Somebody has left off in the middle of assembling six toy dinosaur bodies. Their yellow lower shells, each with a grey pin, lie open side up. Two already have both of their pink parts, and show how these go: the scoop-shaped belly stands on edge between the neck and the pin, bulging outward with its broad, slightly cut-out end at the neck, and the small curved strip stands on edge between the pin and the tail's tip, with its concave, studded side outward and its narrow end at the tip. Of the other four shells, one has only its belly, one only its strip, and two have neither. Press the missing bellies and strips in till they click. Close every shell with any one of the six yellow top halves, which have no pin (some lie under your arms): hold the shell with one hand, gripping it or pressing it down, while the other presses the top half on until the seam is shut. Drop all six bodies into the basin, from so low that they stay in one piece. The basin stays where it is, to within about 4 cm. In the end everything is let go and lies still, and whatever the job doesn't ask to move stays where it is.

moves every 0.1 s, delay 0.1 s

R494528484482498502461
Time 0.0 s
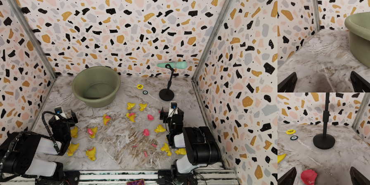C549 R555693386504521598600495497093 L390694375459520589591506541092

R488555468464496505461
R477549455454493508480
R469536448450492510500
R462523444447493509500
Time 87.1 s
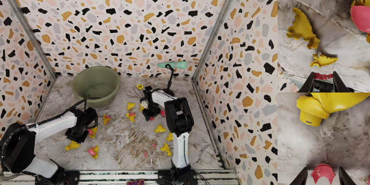C549 R525718380497600499584503554054 L416706334464593499589534469031

L505507495498528500490
L501509498498517500490
L500507500499509500490
L500506501500506500490
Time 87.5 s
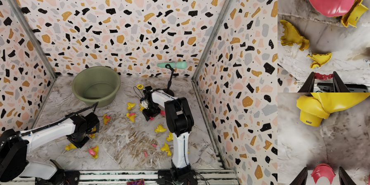C549 R525718380497600499584503554054 L417707332465594506577532446031

L500505501501504499490
L500505500501503499490
L500505500
L500504500
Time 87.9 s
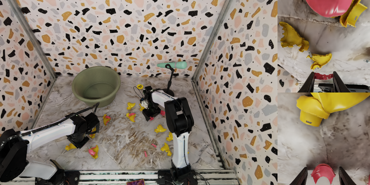C549 R525718380497600499584503554054 L417707332465593507576533444031

L501503501
L501502501
hold
hold
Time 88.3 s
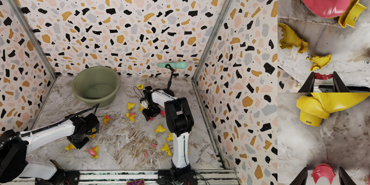C549 R525718380497600499584503554054 L417708332466594508575532443031

hold
hold
L502502504503502497490
L503504508506504494490
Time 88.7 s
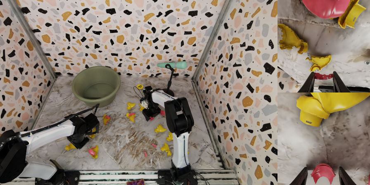C549 R525718380497600499584503554054 L417708332467594509575532443031

L499508507507503493490
L496510506507502494490
L495510504504500496490
L498508504501499498490
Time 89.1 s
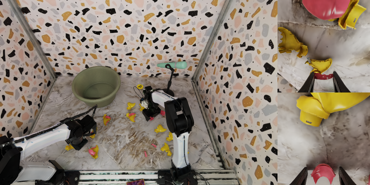C549 R525718380497600499584503554054 L416711333472595515575532442031

L501505505
L501503504
L500503502
L500503502
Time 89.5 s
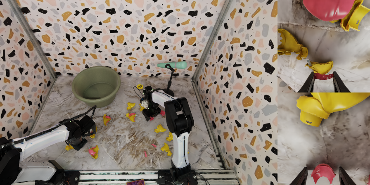C549 R525718380497600499584503554054 L416711333473595517575532442031

L500503501
L500503501
hold
hold
